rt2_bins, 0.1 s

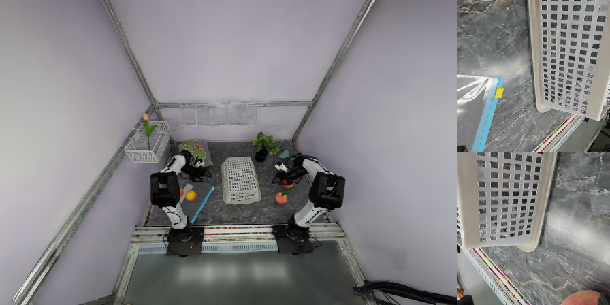R 261 -259 118, -9 69 -72, 19 -70 -69, 90. L 299 207 120, -10 -68 -72, -2 -72 69, 90. Camera -115 66 884, 64 -2 -77, -2 -100 0

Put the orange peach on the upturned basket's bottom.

0 119 122 132 119 118 129 1 122 136 131 138 124 133 1
